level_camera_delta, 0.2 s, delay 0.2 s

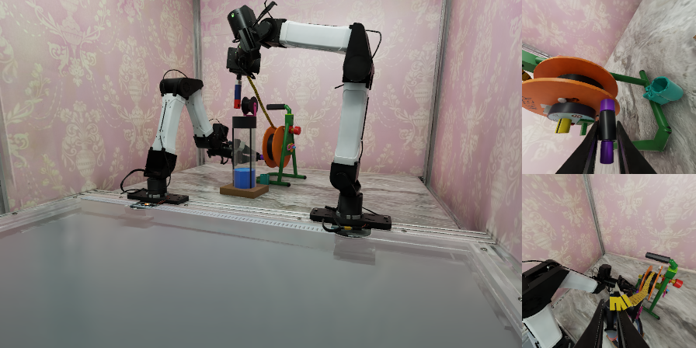R -71 -143 1047, -22 27 94, 97 14 19, 15. L -21 165 1247, 98 18 -13, -22 86 -46, 23. Camera 273, 0 19 98, 100 0 0

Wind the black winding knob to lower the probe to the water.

R507505501503513482485 L501499499502500499495
